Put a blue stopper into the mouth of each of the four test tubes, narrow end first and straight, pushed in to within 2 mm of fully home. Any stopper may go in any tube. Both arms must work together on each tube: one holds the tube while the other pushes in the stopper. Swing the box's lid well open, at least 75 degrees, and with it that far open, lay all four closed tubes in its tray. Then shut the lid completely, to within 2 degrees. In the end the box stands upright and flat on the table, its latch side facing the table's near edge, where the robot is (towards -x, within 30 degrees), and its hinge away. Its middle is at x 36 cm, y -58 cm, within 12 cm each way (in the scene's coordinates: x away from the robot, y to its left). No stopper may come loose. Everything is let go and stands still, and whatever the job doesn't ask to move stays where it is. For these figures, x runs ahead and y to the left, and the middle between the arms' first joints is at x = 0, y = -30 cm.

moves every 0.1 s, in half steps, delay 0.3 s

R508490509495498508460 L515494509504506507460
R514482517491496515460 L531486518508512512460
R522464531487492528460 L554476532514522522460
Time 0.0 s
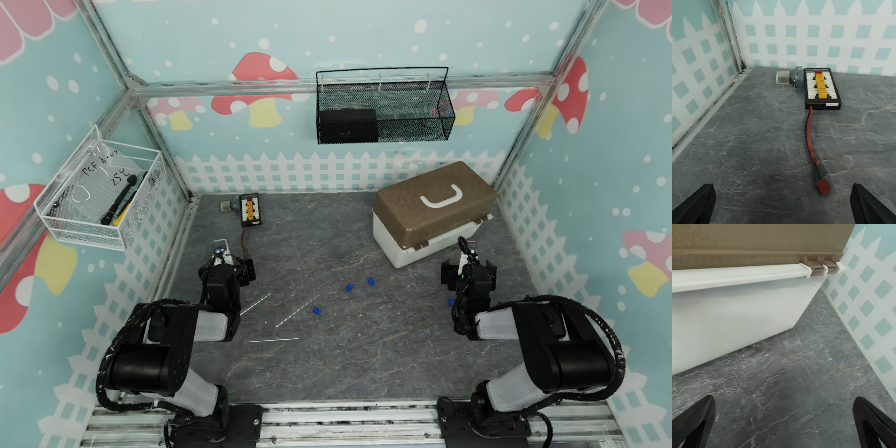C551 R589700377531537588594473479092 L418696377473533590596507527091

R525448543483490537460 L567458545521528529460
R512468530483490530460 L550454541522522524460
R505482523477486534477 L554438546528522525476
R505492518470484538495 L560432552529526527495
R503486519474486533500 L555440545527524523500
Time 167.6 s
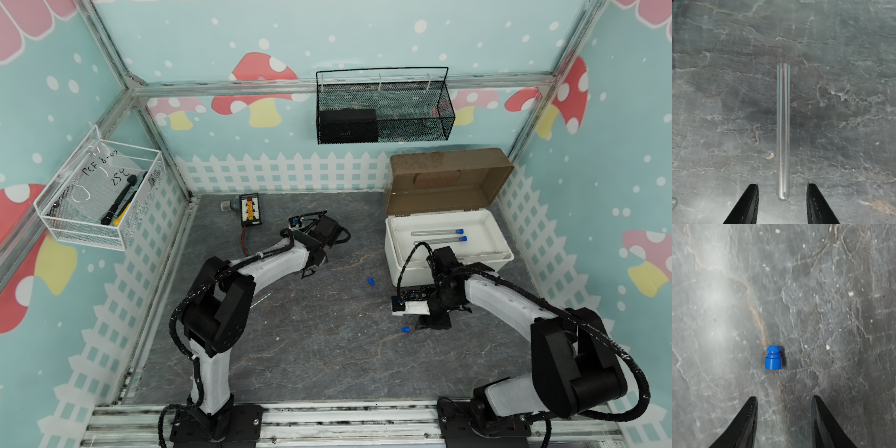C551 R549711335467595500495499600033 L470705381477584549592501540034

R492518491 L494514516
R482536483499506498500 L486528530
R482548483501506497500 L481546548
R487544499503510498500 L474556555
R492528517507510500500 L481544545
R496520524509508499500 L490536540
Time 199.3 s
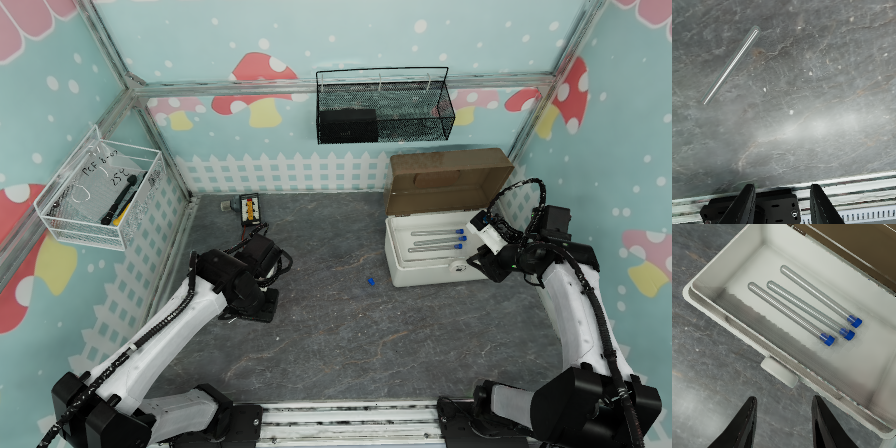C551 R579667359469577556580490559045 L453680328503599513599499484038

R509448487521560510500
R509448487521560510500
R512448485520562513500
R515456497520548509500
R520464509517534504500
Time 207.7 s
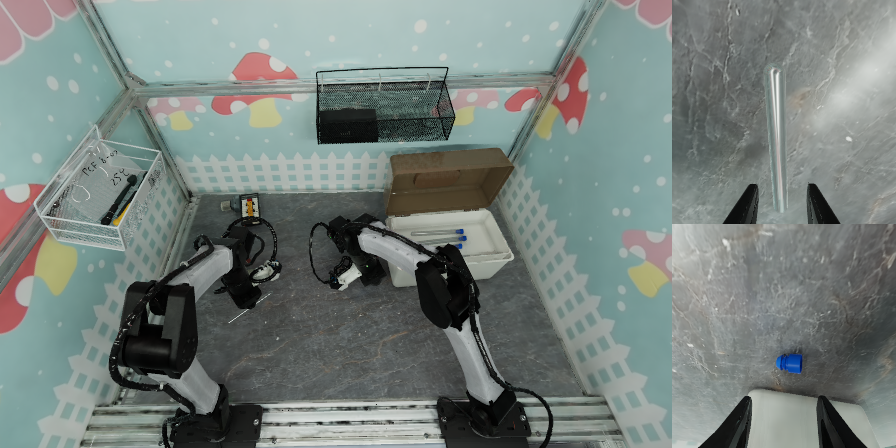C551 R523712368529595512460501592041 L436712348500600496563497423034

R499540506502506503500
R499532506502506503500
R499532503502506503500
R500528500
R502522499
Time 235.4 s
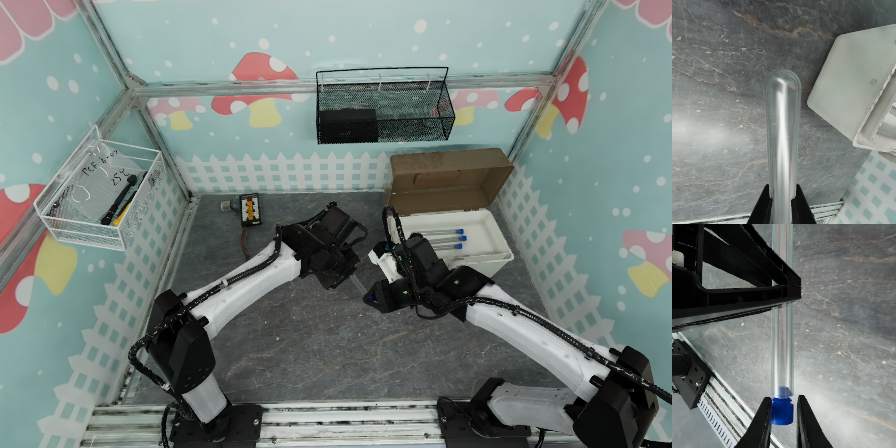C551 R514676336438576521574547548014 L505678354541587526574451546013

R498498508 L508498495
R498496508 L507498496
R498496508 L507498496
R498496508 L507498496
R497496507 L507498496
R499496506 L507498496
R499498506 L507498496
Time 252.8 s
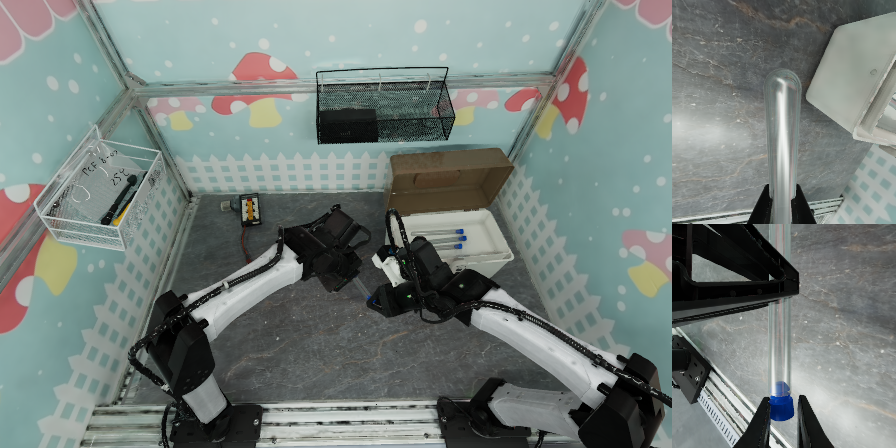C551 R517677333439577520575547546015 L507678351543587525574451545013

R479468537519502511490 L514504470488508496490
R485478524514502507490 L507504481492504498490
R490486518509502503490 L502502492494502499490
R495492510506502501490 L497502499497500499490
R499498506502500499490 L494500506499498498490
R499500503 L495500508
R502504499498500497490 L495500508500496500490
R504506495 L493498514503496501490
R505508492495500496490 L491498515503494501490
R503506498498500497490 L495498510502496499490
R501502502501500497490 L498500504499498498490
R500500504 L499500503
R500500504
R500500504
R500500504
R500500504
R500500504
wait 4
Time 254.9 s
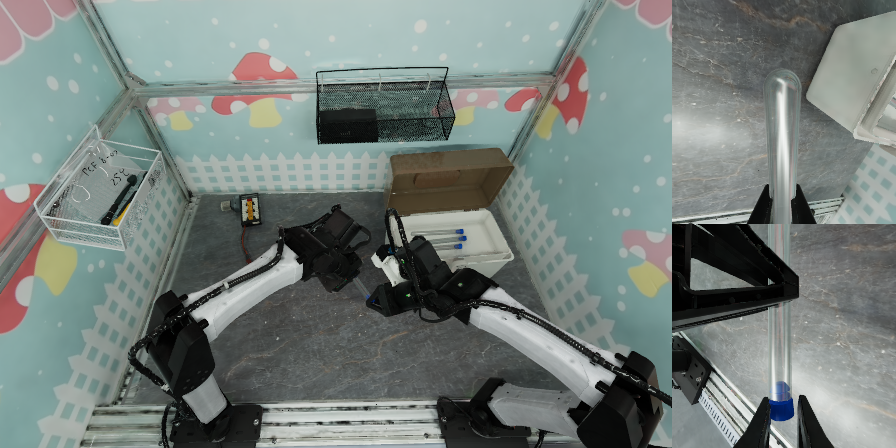C551 R516677333439577520575548546015 L507678351543587525574451545013

R501500502503500501514
R500500500501500502509
R500500500501500502507
hold
L501502497
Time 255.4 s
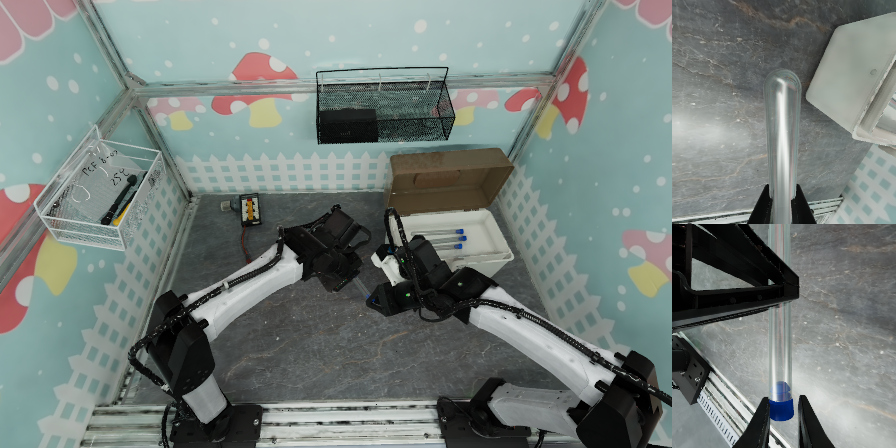C551 R516677334440577520575547546025 L507678351543587525574450546013

hold
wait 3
R501498497
R500498493498502501500
R500498493
R500498496
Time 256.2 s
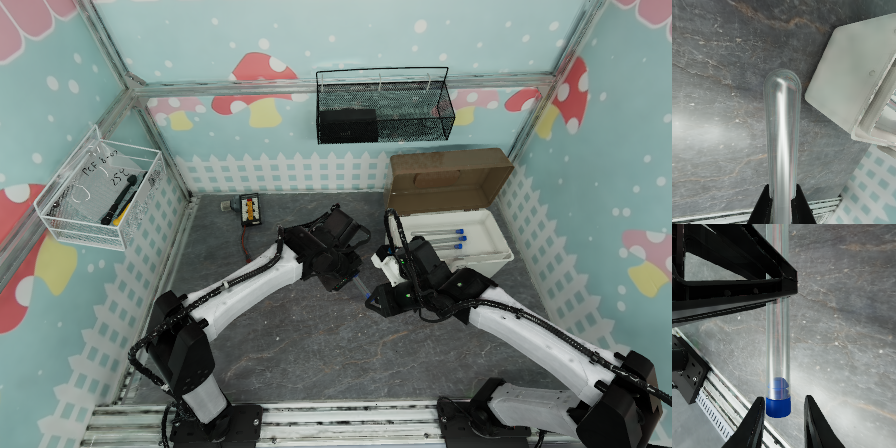C551 R517677333440577520575547546023 L507678352543587525574450546013

R500500496
R500500496
R498500494
R498500494
R500500496
hold
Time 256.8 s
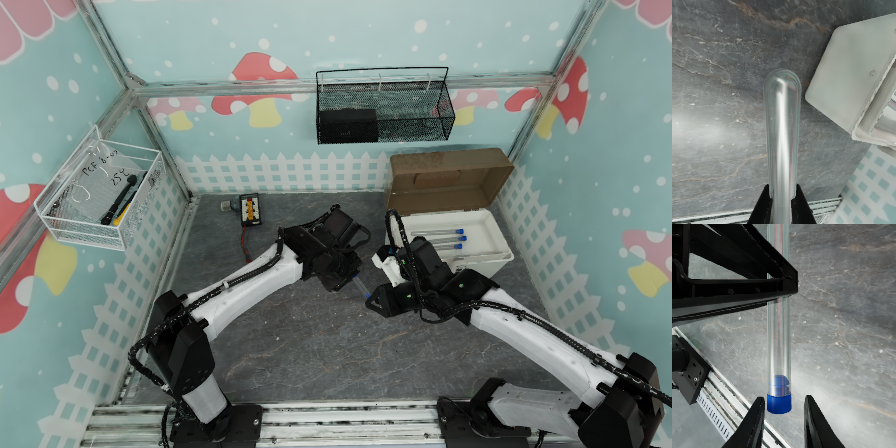C551 R517677333439577520575547546023 L507678352543587525574450546013

hold
hold
R499502503
R496502505
R496500505
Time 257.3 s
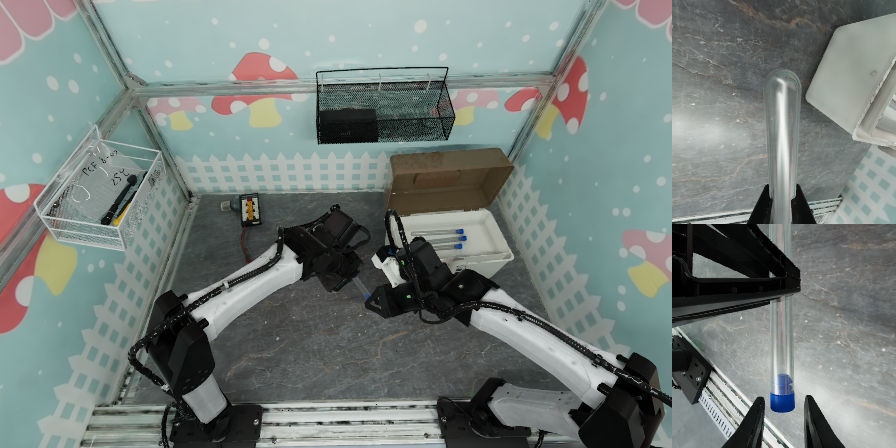C551 R516677333439577520575548545023 L507678351543587525574450546013

R496500505
R496500505500498500477
R496500505500498500477
R496500505500498500487
R496500505500498500487
R496500505500498500487
R498498504
R499498503
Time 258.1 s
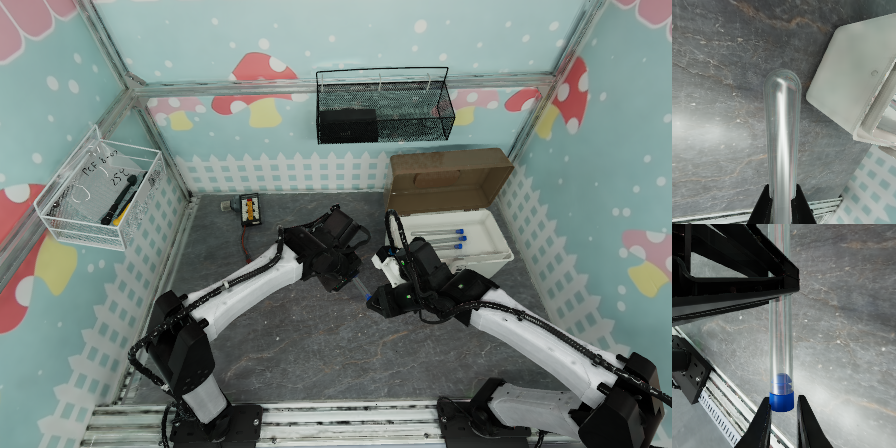C551 R516677333440577519575548545014 L507679352542587525574451546013

L502496499
L502496499
L502496499
L503496501
R489480519510502508490 L512498478493508497490
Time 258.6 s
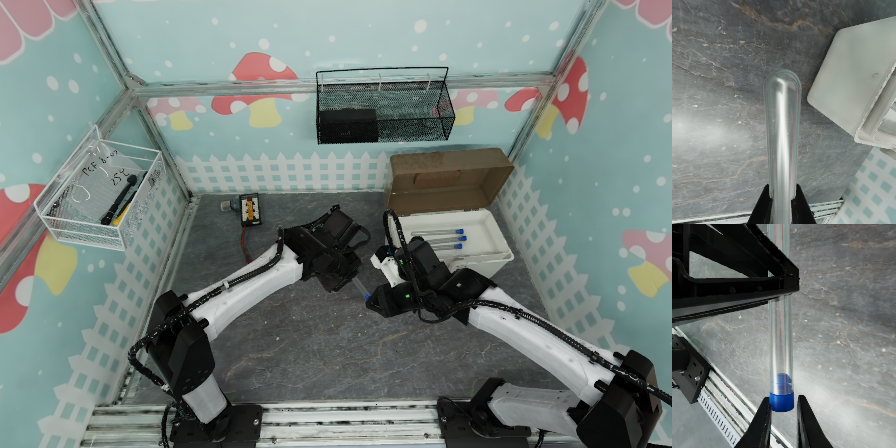C551 R516677333440578519575547546014 L506679352542587525574451546013

R478464540520504513490 L524502456488514496490
R471446559529506519490 L531504437482520495490
R463428576541508526490 L541504416477526494490
R463428576541508526490 L542504418478524492490
R463428576541508526490 L542502421478524492490
R471446559529506519490 L533502441484518494490
R478460543521506515490 L525500460488514493490
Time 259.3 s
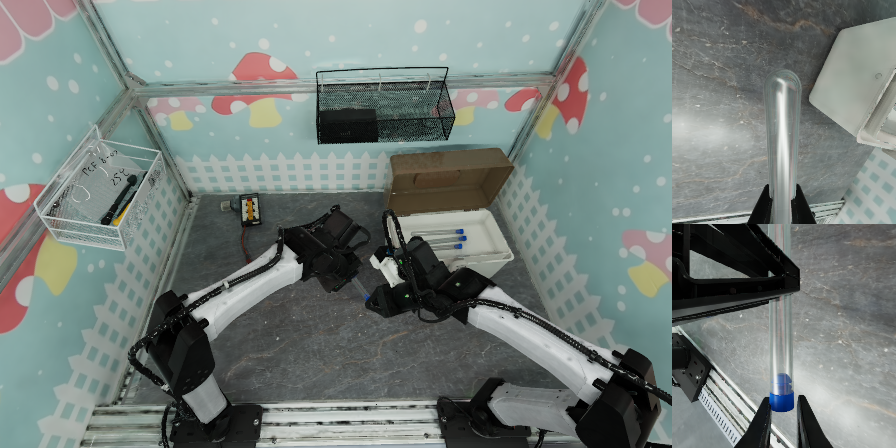C551 R516678333440578518575548546014 L506679351541588525574452546013

R481462541520506513490 L524498463488512493490
R487472528515504509490 L520498475491510494490
R490480518512504507490 L515496486497506495490
R495486510507502503490 L510494494497504495490
R497492507504502502490 L507494500500502496490
R499494506 L506494501
R501498502500502500490 L503494505502500496490
R505502497499502498490 L502492511503498498490
R507504496 L502492511
R503500501 L506494506
R502496506503502501490 L509494499501502497490
R500494507 L509494496
R500494507 L507494500
R499494506 L507494500
R499494506 L506494501
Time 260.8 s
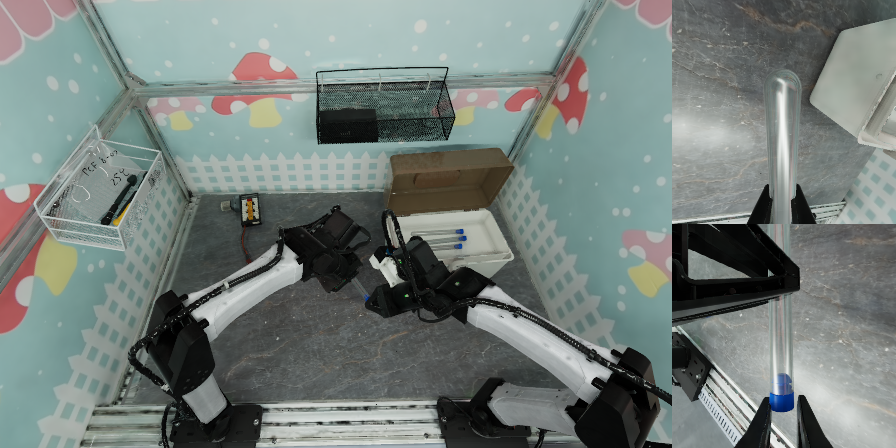C551 R516678333440578517575548546014 L506679351541588525574452546013

R499494506 L506494501
R499494506 L506494501
R499494506 L506494501
R499494506 L506494501
R499494506 L506494501
R499494506 L506494501
R498496504 L506494501
R498496504 L504496500
R498498504 L504498500
R498498504 L504498500
R497498502 L504498500
R497498502 L504498500
L504498500
L504498500
L504498500
L505498497
L505500497499502498527
L505500497499502498527
L503500498499502498521
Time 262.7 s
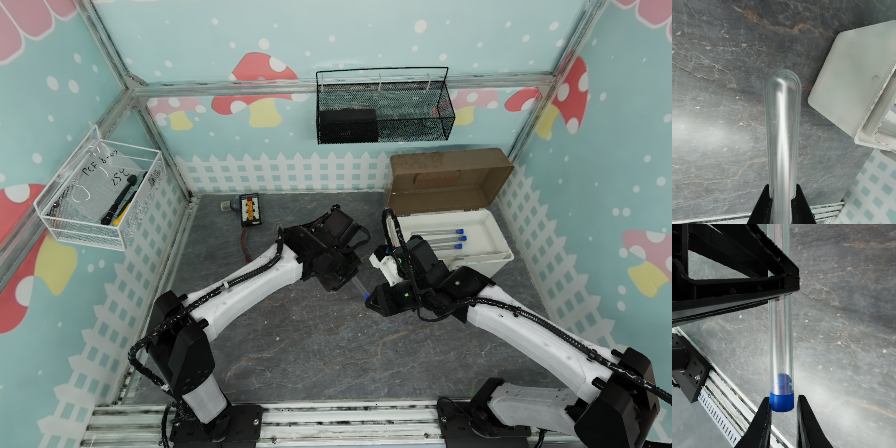C551 R516677333440578518575547546014 L506678352541587526574452546013

R507508493 L489510505
R510512489494502494490 L481514507500496507500
R511512488494502494490 L481514507501496509500
R510512489494502494490 L483514504501496509500
R511510491495502496490 L483514504500496507500
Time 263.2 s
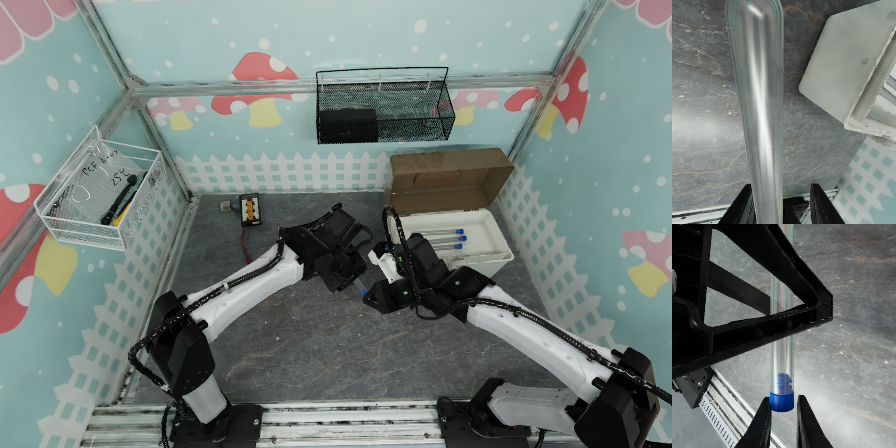C551 R514675335438575521574548548014 L509677350546585523573448545038

R507508493 L479498497500498507500
R506506494 L473484491
R504504495 L466460484
R502504496 L464434481
R515496509499508498490 L475430495512504497540
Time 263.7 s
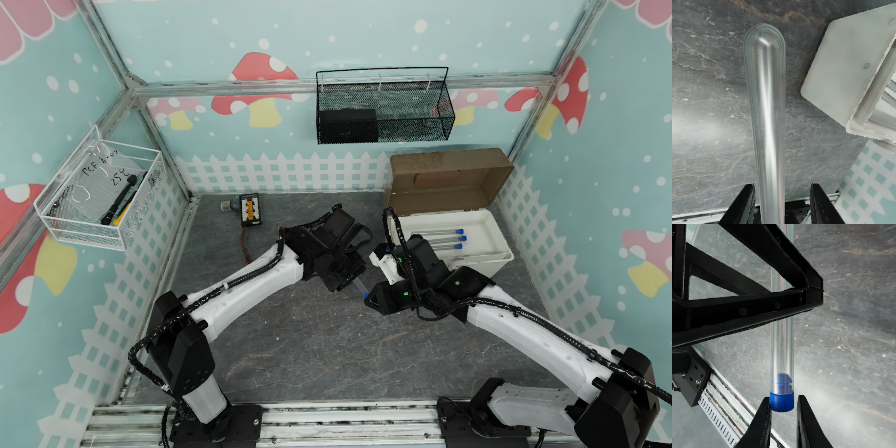C551 R515676334439577520575547546014 L507678350543587523574451546038

R527488523498518497490 L485440510523510495540
R545476540496530493490 L494460528534514494535
R557462556497538492490 L502474544543518496514
R542460547500530496490 L503480538537516498508
R544464546498534494490 L507472548543518496500
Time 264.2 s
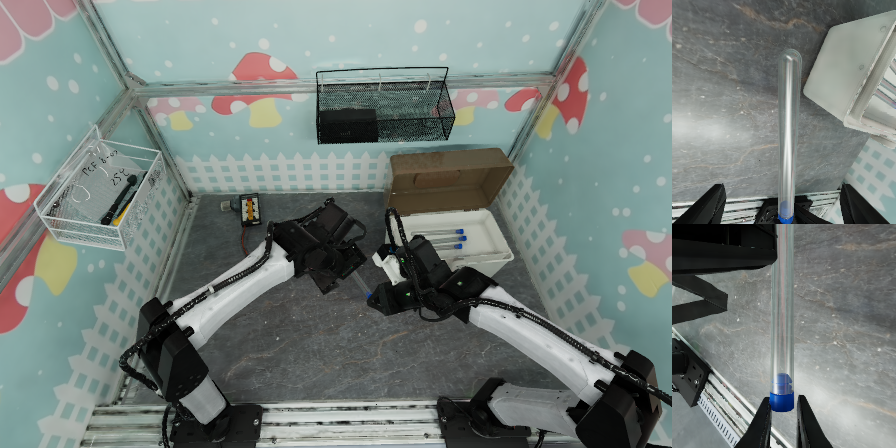C551 R520676337443579523580546538014 L504671351544585528575448541087

R549472547495538492490 L511464555550520492500
R556472557494548490490 L512464563557524492500
R555478564495552489490 L514460567561526492500
R548494557492552488490 L518452572563526491500
R543502553492554488490 L519448571566526491500
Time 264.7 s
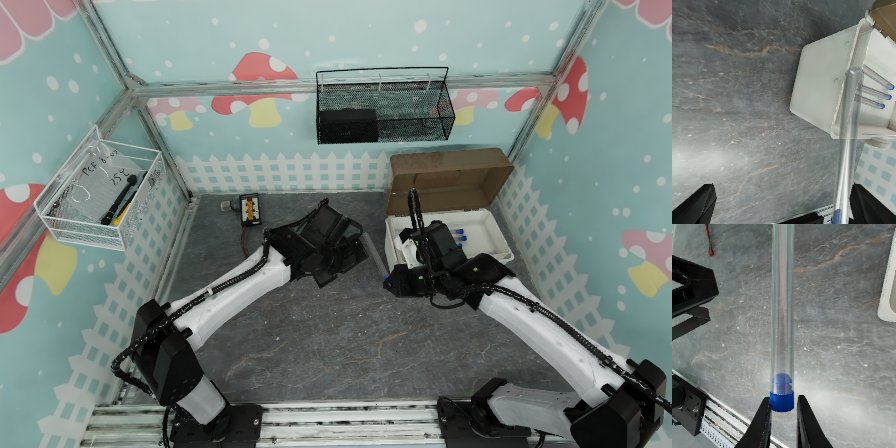C551 R530669346454581535589543516014 L505672359548578540578442521090

R539506553492556488490 L520444572567528490500
R537506554495556489490 L523442569569528489500
R536508556497558488490 L523440569569530489500
R537508554497558488490 L528442565568530487500
R537508554497560488490 L529444564566532488500
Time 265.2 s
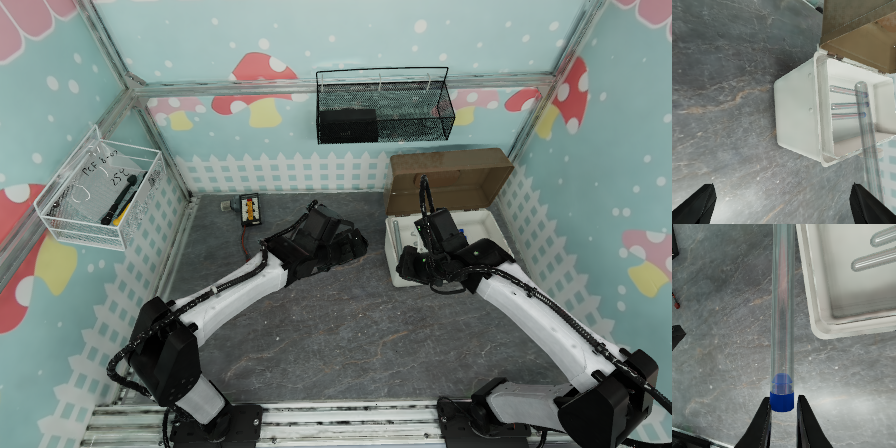C551 R536670354470586542592537488014 L506671370554565554579439495090

R537506554497560488490 L531454563566532491500
R538506552499560487490 L532460560564532492500
R540508548497558485490 L531458559566534491500
R544508543497558485490 L530452554567534490500
R546510542495560484490 L529448553568534492500
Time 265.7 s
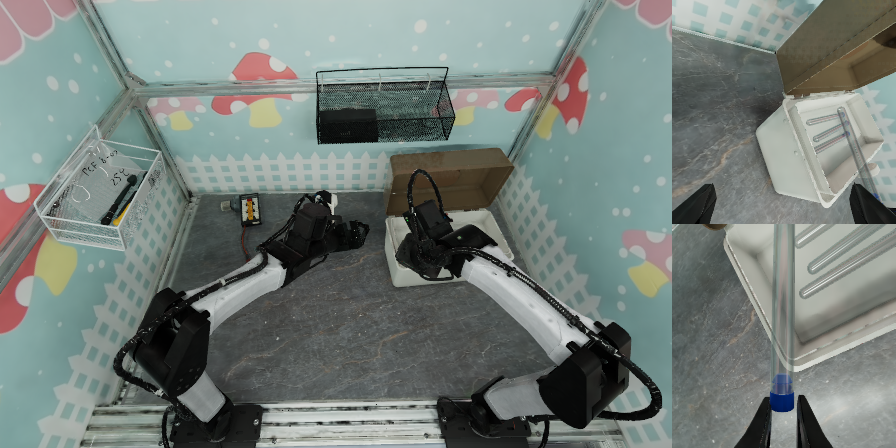C551 R541673363491589545585530457014 L508668383564544563574443465090

R551510539495560484490 L529448548568534492500
R552510536495560484490 L529446545568534492500
R556512528494560483490 L527436547572534490500
R557512525495560482490 L529424548575534490500
R557512523495560482490 L526418545576534489500
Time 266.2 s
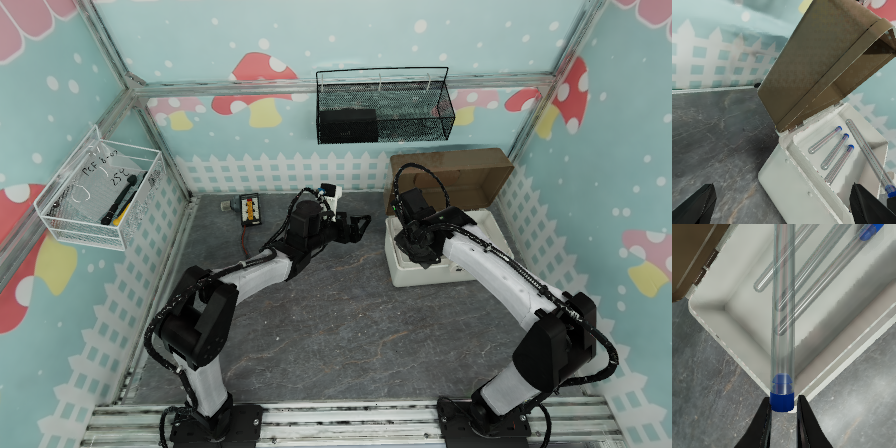C551 R547675371512590542567524430014 L511670394575525562565455439090

R559512517493558481490 L526422540576534489500
R559512514493558481490 L524430537575534490500
R561512510491558479490 L522438534574532493500
R562520508489556479490 L524444530569530493500
R561528506489554479490 L525448524566530496500
